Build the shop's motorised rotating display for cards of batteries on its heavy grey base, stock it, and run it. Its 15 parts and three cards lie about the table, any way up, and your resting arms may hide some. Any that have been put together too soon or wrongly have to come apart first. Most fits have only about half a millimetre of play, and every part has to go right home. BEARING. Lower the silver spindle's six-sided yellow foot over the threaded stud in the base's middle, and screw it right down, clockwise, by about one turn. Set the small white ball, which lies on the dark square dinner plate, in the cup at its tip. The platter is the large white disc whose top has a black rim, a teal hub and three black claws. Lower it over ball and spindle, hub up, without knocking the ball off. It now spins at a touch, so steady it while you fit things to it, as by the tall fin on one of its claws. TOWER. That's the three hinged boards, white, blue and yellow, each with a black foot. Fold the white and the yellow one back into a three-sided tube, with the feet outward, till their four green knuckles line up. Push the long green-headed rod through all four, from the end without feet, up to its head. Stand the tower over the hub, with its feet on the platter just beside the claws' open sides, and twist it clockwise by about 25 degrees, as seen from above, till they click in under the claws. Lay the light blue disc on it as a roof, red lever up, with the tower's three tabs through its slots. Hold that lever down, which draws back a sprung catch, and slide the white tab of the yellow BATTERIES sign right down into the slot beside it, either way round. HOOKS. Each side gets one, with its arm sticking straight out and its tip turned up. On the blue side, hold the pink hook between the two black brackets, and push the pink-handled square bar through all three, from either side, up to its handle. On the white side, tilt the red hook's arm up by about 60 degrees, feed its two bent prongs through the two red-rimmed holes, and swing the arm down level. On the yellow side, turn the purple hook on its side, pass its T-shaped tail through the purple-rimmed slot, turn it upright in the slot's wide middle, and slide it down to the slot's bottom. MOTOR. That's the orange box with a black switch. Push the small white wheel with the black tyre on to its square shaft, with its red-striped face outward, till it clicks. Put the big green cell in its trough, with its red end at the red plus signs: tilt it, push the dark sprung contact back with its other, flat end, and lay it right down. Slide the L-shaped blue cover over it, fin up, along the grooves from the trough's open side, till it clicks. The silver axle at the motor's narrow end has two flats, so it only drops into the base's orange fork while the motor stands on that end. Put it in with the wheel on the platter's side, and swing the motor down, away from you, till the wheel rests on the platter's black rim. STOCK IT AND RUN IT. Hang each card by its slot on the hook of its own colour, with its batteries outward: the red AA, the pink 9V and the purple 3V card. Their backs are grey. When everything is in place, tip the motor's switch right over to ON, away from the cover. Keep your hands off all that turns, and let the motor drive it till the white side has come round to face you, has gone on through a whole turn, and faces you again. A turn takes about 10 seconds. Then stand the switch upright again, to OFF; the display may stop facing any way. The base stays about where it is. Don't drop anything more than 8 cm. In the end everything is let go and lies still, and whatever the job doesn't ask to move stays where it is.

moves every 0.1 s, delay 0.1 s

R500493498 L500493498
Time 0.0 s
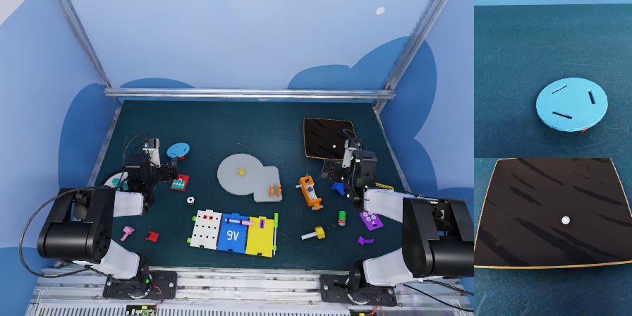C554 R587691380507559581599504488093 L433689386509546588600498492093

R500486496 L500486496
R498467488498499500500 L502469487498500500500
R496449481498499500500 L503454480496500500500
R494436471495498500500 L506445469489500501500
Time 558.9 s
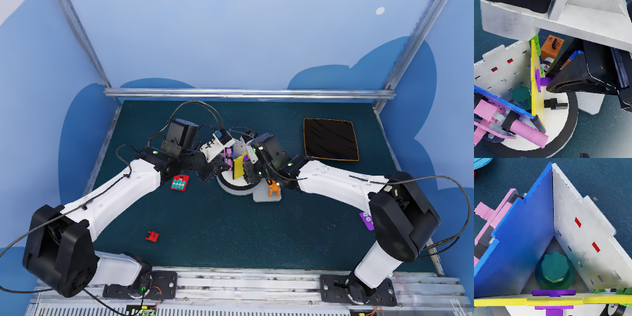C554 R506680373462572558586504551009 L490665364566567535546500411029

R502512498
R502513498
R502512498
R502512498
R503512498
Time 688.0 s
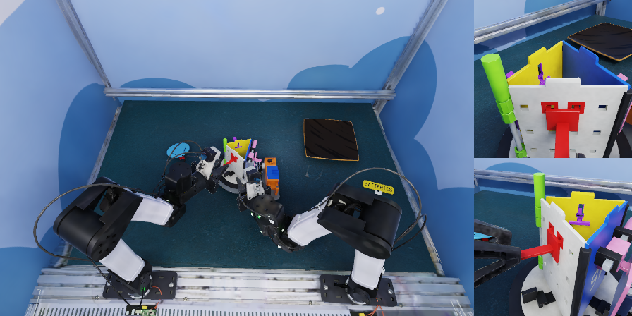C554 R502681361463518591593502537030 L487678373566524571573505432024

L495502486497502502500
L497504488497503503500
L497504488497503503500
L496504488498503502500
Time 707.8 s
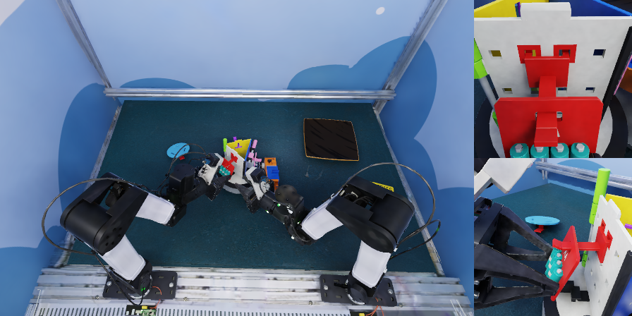C554 R500682358429518568570501572030 L488689371567537565569501428042

L503501506
L502501505
L501501504
L499501502
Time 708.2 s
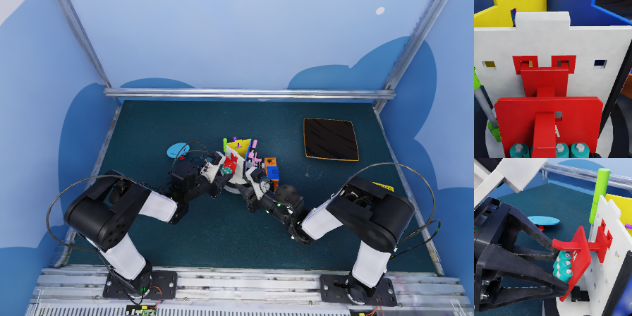C554 R500682358429518568570501572030 L490688372567537564569501427042

L499501501
hold
L499501501
L498501501
L498501501
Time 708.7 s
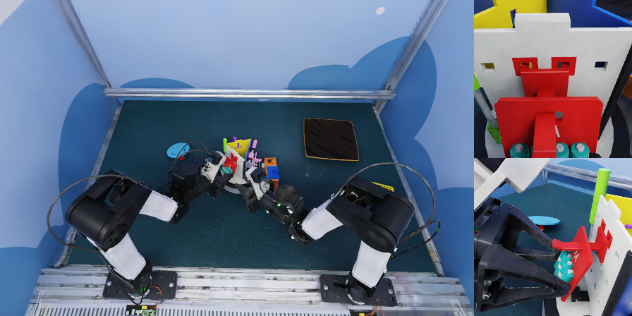C554 R500682358429518568570501572030 L490689373567537564569501428042

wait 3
L500500500
hold
hold
L501500500500500500514
L501500499500500500511
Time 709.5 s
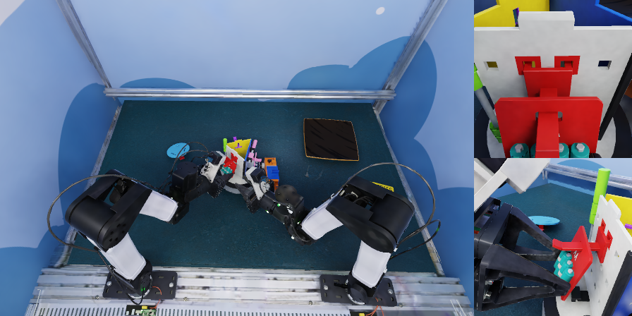C554 R500682358429518568570501572030 L490689373566537565570501428043

L501500499500500500513
L501500499500501499505
L500500499
L498500499500500500500
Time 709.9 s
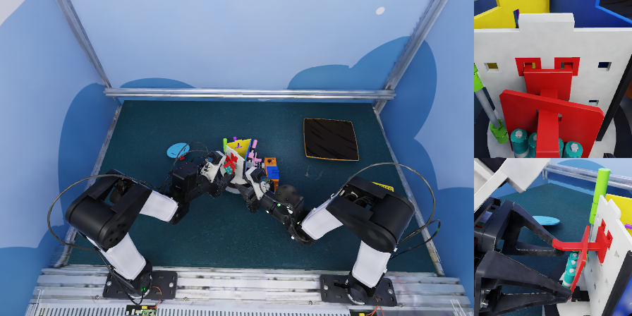C554 R500682358429518568570501572030 L490688373566537565570501428057

L495499498
L493498496
L488495490
L485493484
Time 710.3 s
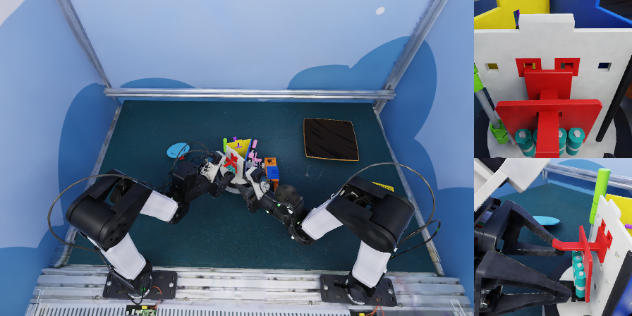C554 R500682358429518568570501572030 L490688373566537565570501428057

L486494486
L488497486
L489501487497501501500
L489502485497501501500
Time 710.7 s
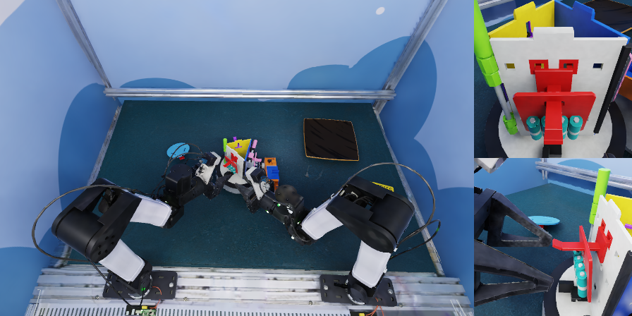C554 R500682358429518568570501572030 L486685370566535567571501429057

L490501487497502501500
L491501487497502501500
L493503489497502502500
L493504489498502502500
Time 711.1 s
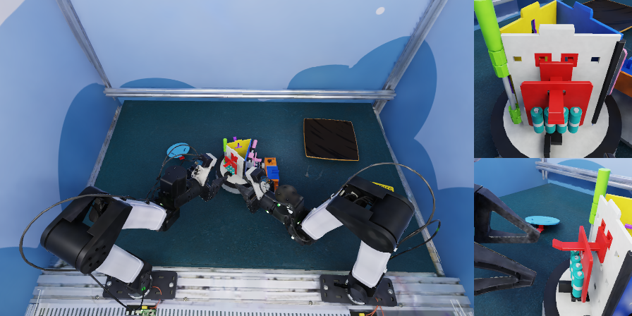C554 R500682358429518568570501572030 L484683368566535567571501430057

L493504488498502502500
L492505489498502502500
L495503491
L496504493
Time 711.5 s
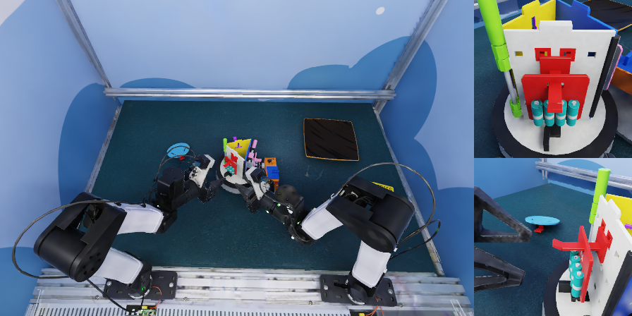C554 R500682358429518568570501572030 L482683366566535567571500430057

L497505493498502502500
L497505493
L497504494
L498503495
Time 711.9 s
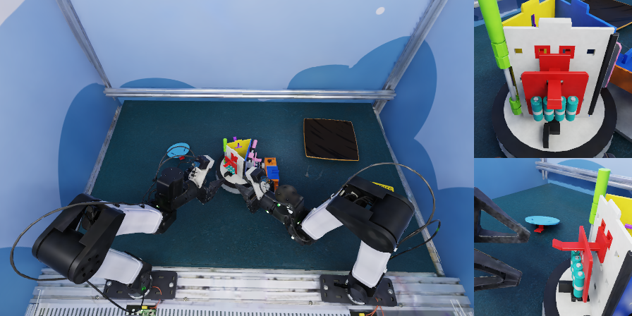C554 R500682358429518568570501572030 L482684366566536566571500429057

L499503497
L499502498
hold
hold
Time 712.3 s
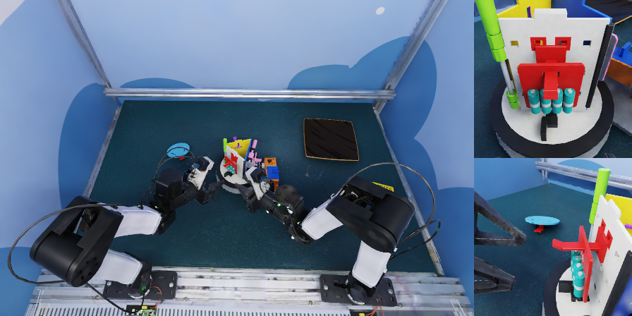C554 R500682358429518568570501572030 L481684365567537565570500428057

hold
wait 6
L496501503502499504500
L491503506503498507500
L476509513506496518491
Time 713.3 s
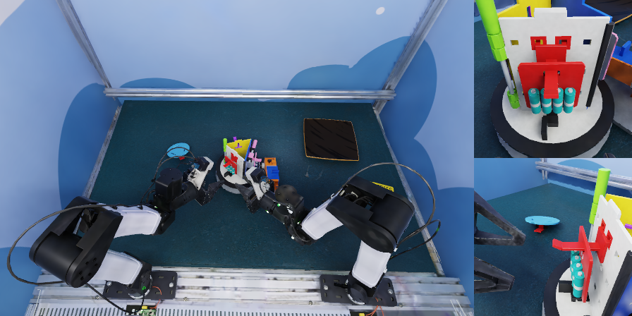C554 R500682358429518568570501572030 L481684365566538565569502428057

L464513520509494528491
L452517527512492538485
L447517532515492545490
L443519534515492549487
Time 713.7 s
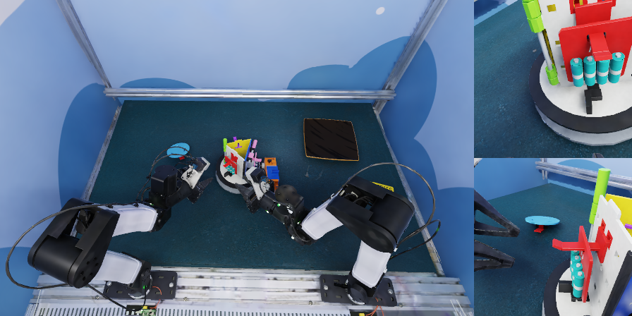C554 R500682358429518568570501572030 L470688370552546572570525433042

L441523534514491551491
L441522533514491551492
L441516534516492550500
L447506534518493545500
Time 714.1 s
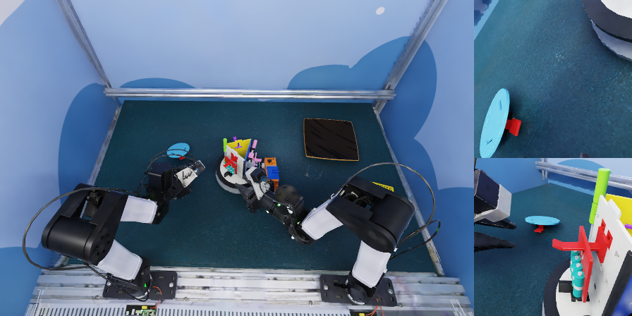C554 R500682358429518568570501572030 L453698378523554581553563443029

L452498534519494541500
L466490529517495531500
L476486525515496522500
L487483518512497513500
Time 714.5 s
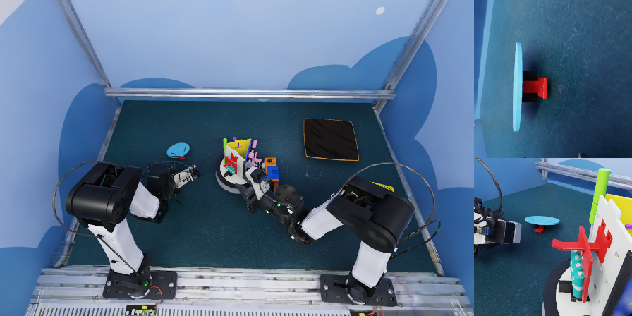C554 R500682358429518568570501572030 L441703385501549587527584453028

L492487513508498507500
L495491509505498504500
L496495507503498502500
L497496506503498501500
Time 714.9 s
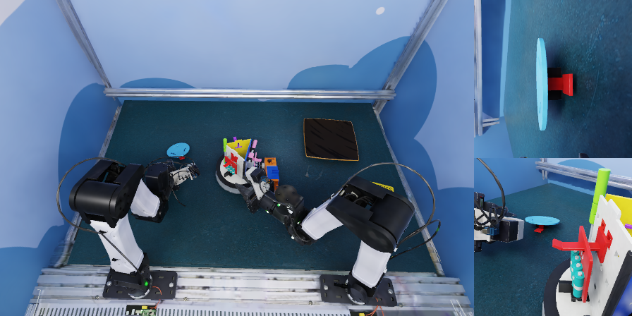C554 R500682358429518568570501572030 L439700388497542591520589459028

L497497506503498500500
L498498505
L498500503
hold
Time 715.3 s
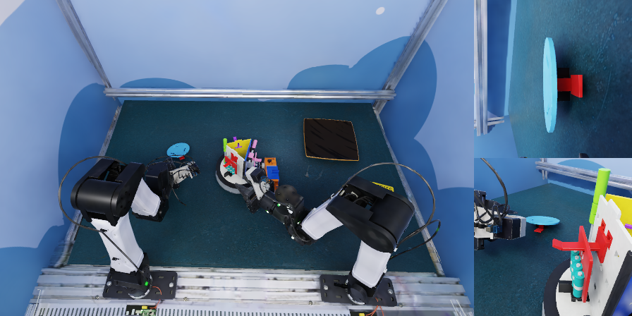C554 R500682358429518568570501572030 L438699389496540591520590461028

hold
hold
hold
L500502502
L500502504
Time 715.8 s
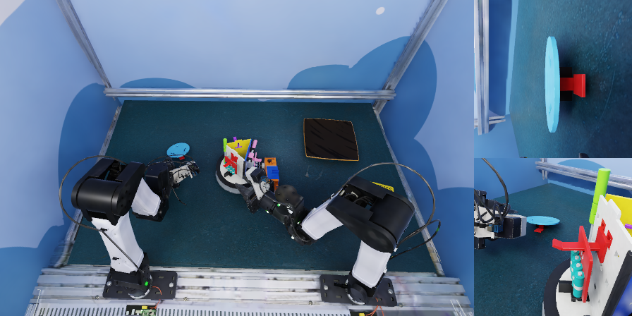C554 R500682358429518568570501572030 L438699390496540592520590462028

L499503509
L498504512500501500500
L498505514
L499505513
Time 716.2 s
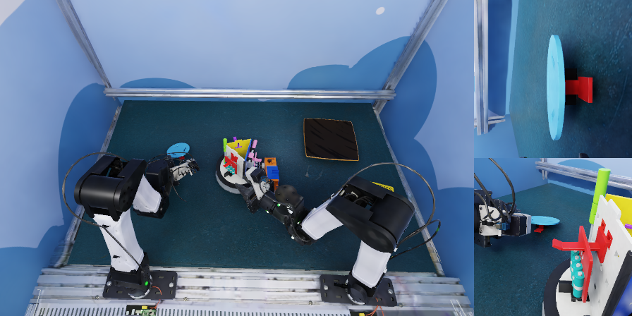C554 R500682358429518568570501572030 L437700393494539592521590462028

L502503509500503501500
L504503507500503500500
L504505506499503500500
L504504506499503500500
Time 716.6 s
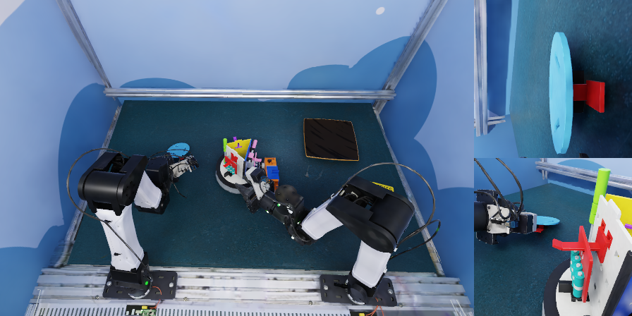C554 R500682358429518568570501572030 L436701396493539592520591463028

L504503506499503500500
L504504506499503500500
L504506504499503500500
L503506502498503500500
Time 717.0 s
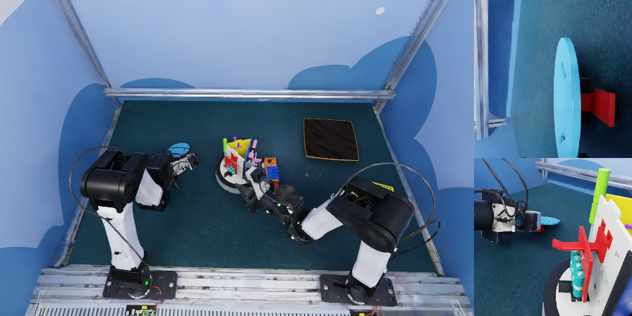C554 R500682358429518568570501572030 L436701399494538592521591464028

L504504500498503500500
L504502501499503500500
L504502500499503500500
L504503499499503500500
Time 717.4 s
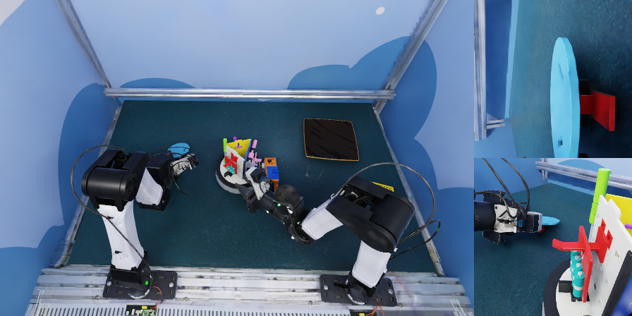C554 R500682358429518568570501572030 L436702399494539592521591463028

L503503499
L502503499
L501503499
L501502499
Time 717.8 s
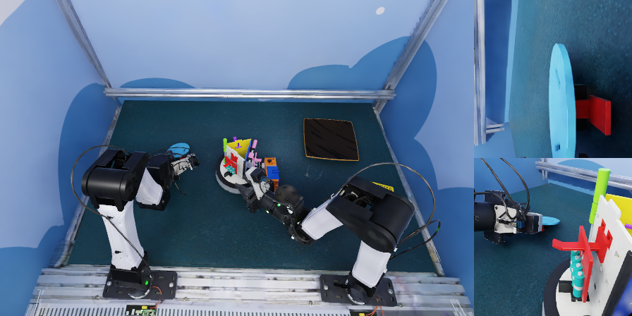C554 R500682358429518568570501572030 L437702399496539592520591463028

hold
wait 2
L500501499499500501495
L499501499499499501495
L499501499499499501490
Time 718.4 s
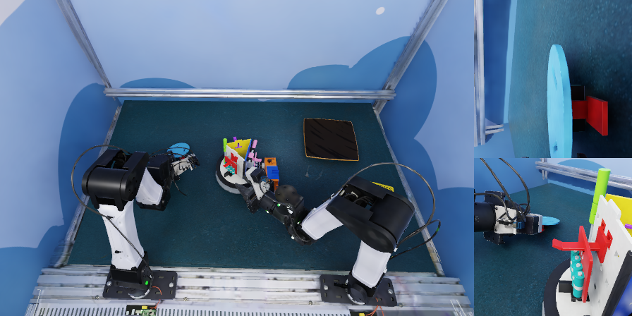C554 R500682358429518568570501572030 L437703399496539592519591462024

L499500499499499500490
L499499500500500500490
L500499500500500500493
L500498500
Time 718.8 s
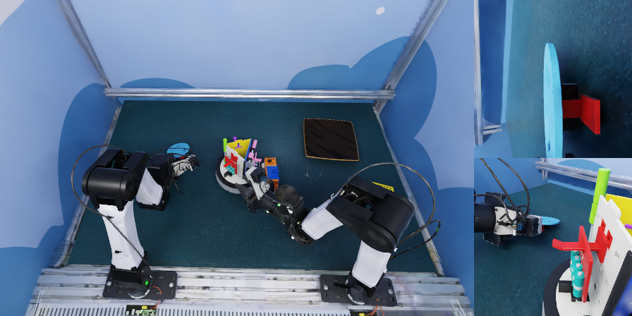C554 R500682358429518568570501572030 L437703399496540591519590461010

L500498500
L500498500
L500498500
L500498500
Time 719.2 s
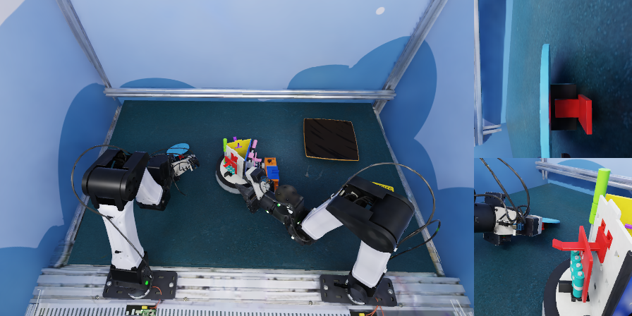C554 R500682358429518568570501572030 L437703399496540591519590461007

L500498500501500500495
L500498500501500500495
hold
hold
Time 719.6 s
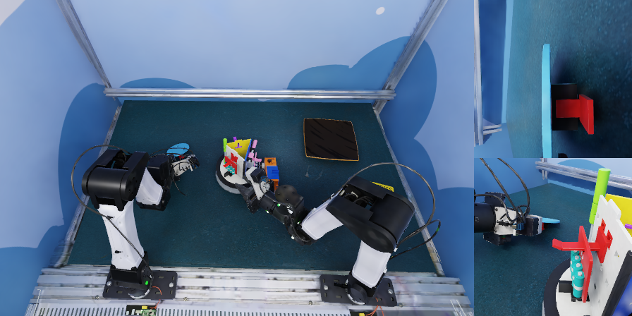C554 R500682358429518568570501572030 L437703399496540591519590461004

hold
L500498500500500500505
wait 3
L500495500
L500492500
L500485501
L500481500
L500483500
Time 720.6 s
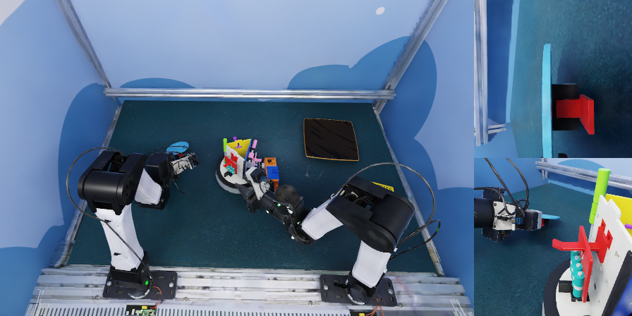C554 R500682358429518568570501572030 L437700399496539592519590462004

L500488500
L500497500
L500502500
L500502501
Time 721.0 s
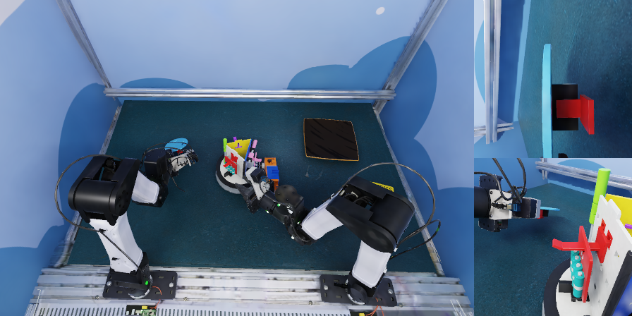C554 R500682358429518568570501572030 L437695399496540592519590462004

L500500502
L500498503
L500498503
L500498503
